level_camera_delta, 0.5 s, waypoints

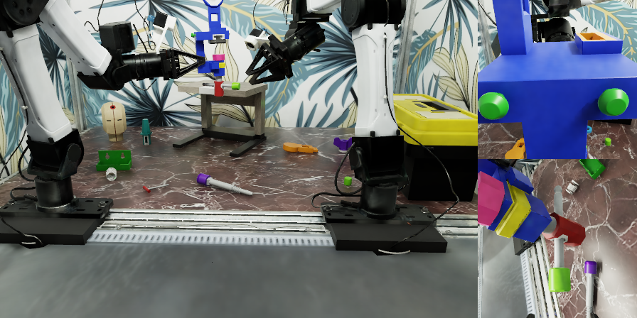R 34 109 936, -82 51 -24, 25 70 66, 32. L -94 74 933, 98 -8 18, 18 -1 -98, 26. Camera 354, 0 32 95, 100 0 0

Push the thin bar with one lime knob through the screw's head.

R503499501498502501500 L500500500500500500474
